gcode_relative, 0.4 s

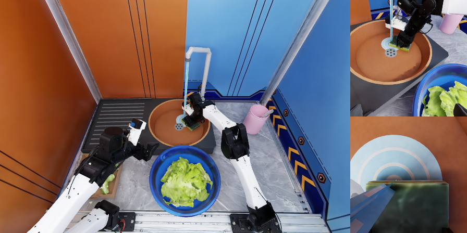R 543 -57 28, 32 24 -92, 60 -80 0, 60. L 258 149 260, 67 -58 -46, -59 -80 15, 94. Camera -121 31 860, 65 1 -76, 1 -100 0

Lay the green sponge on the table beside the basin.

T1 G91 G1 X-5.2 Y-3.1 Z35.8 A0.5 B-0.5 C0.4 S53.5
T2 G91 G1 X-7.8 Y0.7 Z-5.5 A-1.1 B5.9 C3.0 S88.6
